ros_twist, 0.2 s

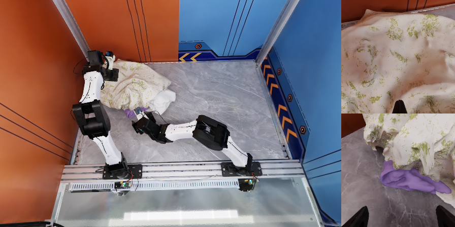R 277 226 68, 72 54 -44, 61 -80 1, 77. L 496 360 186, 62 -12 -77, -18 -98 1, 0. Camera -187 43 955, 48 1 -88, -2 -100 -2

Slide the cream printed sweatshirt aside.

right_twist: {linear: {x: 0.000, y: 0.000, z: 0.000}, angular: {x: 0.00, y: 0.00, z: 0.00}}
right_gripper: {position: 0.076}
left_twist: {linear: {x: 0.086, y: -0.007, z: -0.121}, angular: {x: -0.01, y: 0.02, z: 0.02}}
left_gripper: {position: 0.000}
